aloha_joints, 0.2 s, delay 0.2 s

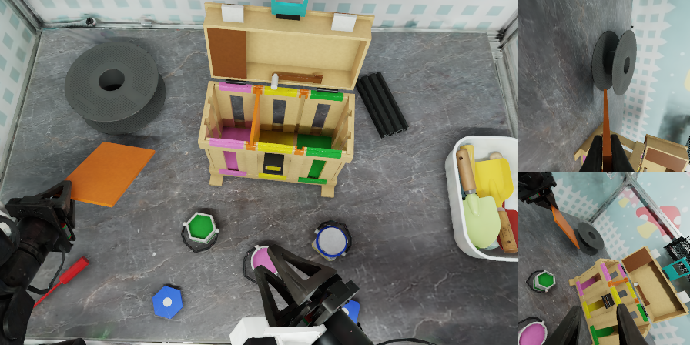R joints 79 54 39 1 35 -38, 161 -10 278, 73 66 -20, 57 -43 70, 36. L joints 13 44 24 -12 12 -82, 285 333 148, 85 -2 -52, 52 -1 85, 6. Camera 122 1 729, 33 2 -94, 3 -100 -1
[0.224, 0.761, 0.420, -0.215, 0.212, -1.427, 0.07, 1.381, 0.936, 0.682, 0.011, 0.617, -0.655, 0.40]

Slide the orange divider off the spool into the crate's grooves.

[0.145, 0.583, 0.606, -0.501, 0.240, -1.374, 0.00, 1.468, 1.062, 0.777, 0.135, 0.704, -0.804, 0.41]
